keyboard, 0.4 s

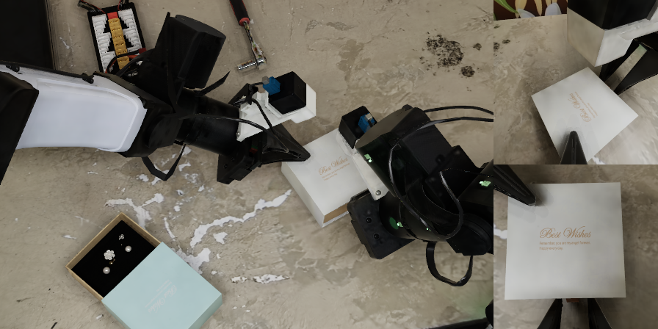R 141 699 339, -24 87 42, 87 0 50, 27. L 60 677 402, 87 48 -5, -5 0 -100, 0. Camera 725, 0 87 50, 100 0 0

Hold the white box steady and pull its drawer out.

R> a4 w5
